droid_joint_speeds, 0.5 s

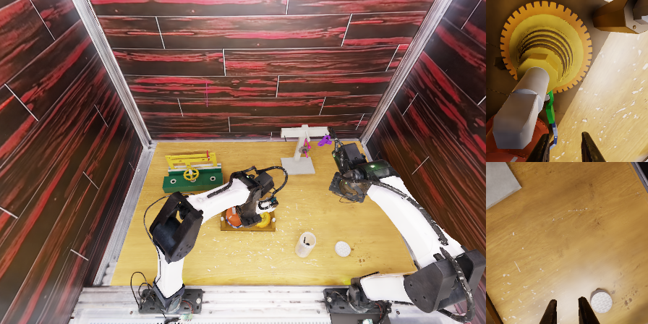R joints 15 79 76 -69 17 41, 292 -277 214, 37 -21 -90, -49 -87 0, 20. L joints -46 109 83 -64 2 22, 244 49 77, -2 -2 -100, -92 -39 2, 24. Camera -124 62 885, 63 0 -77, 0 -100 -1

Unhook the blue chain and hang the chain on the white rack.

[0.00, 0.00, 0.00, 0.00, 0.00, 0.00, 0.79, 0.00, 0.04, -0.08, 0.13, 0.00, -0.04, 0.74]
